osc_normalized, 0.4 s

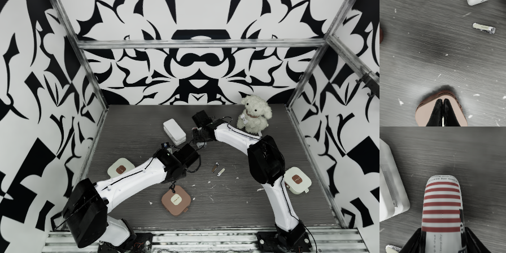R 475 5 51, 46 17 -87, 20 -98 -8, 51. L 242 135 122, 39 12 -91, 28 -96 0, 0. Camera -122 67 885, 63 -1 -78, -1 -100 1

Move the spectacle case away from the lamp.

[-0.245, -0.141, 0.005, -0.057, 0.048, -0.276, 0.77, 0.000, 0.000, 0.000, 0.000, 0.000, 0.000, 1.00]
